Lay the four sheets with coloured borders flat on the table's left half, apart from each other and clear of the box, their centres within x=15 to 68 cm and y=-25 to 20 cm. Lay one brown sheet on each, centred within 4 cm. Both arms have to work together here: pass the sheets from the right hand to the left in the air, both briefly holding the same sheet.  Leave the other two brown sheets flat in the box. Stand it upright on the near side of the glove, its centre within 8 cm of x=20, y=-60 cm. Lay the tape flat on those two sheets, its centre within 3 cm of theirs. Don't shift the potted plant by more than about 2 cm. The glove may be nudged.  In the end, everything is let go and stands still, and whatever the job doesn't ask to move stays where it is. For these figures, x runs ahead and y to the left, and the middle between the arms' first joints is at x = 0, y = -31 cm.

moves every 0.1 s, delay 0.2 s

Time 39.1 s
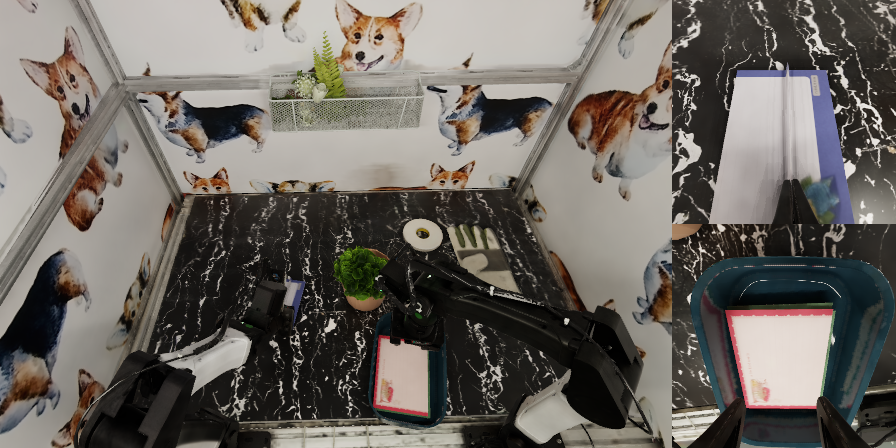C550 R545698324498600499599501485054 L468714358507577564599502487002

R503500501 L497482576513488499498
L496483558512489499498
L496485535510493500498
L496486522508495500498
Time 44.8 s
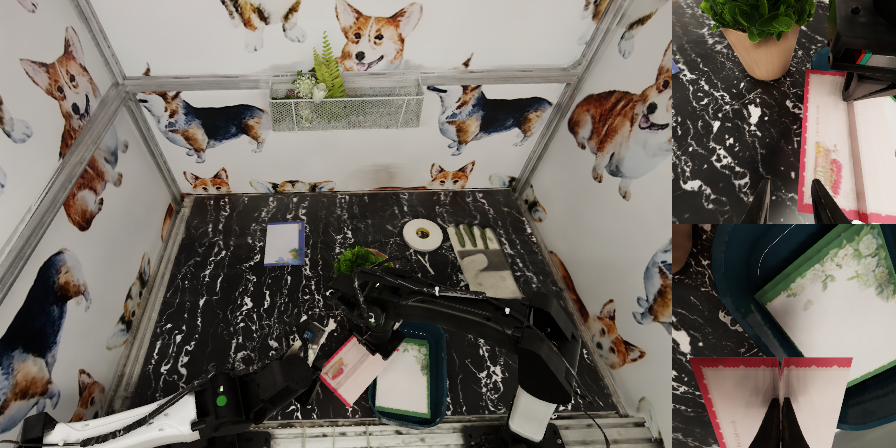C550 R525700322500600500572499430003 L494690315546564561580500440032

L496505499
L497505499
L498504499
hold
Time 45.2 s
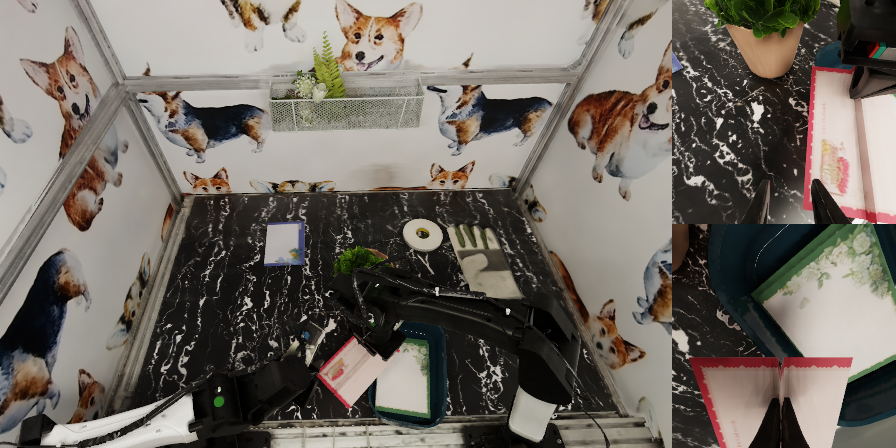C550 R525699321501600499572498430003 L493691315545565561581500441032

hold
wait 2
L509499496501502500500
L518500491501504500500
L534500483500508499500
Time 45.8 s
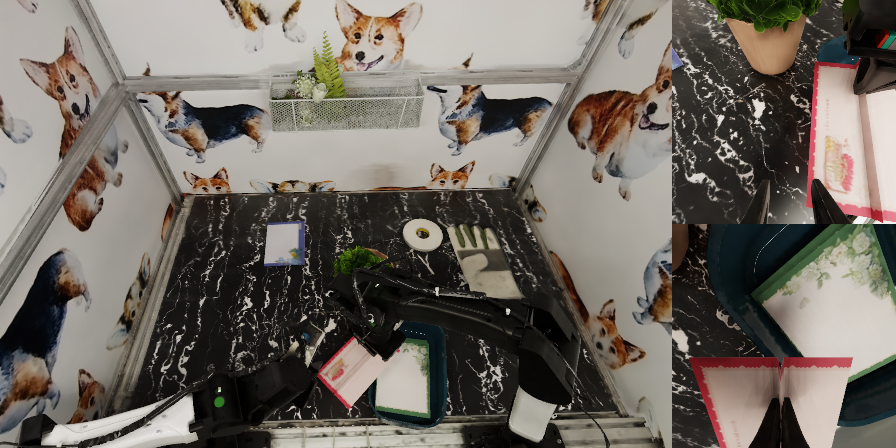C550 R525699321501600499572498430003 L492691314544566561581501441032

L547497478500510498500
L547496484501508496500
L543493493501505493500
R498500501 L532496503501501491500
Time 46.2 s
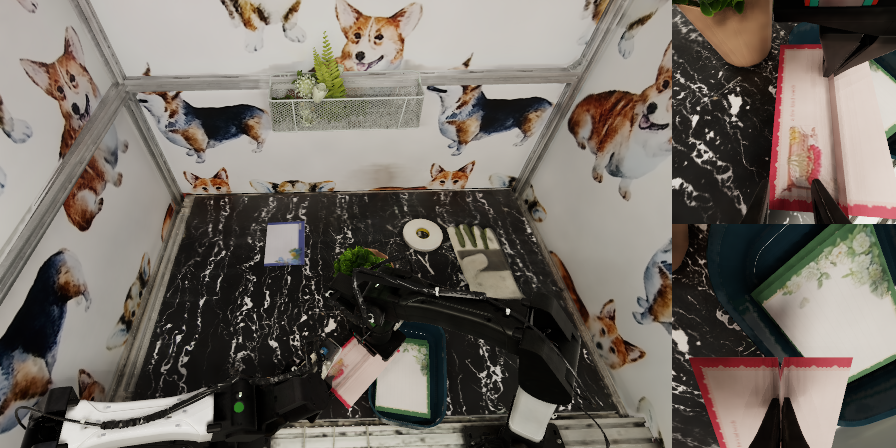C550 R525699321502600499572498430003 L500696308546569556574505433032

R493500501500500504499 L527500505500501491500
R490500502500501505499 L525504505500502492500
R488500502500502506499 L523509504499503493500
R488500502500502506499 L520507501498504494491
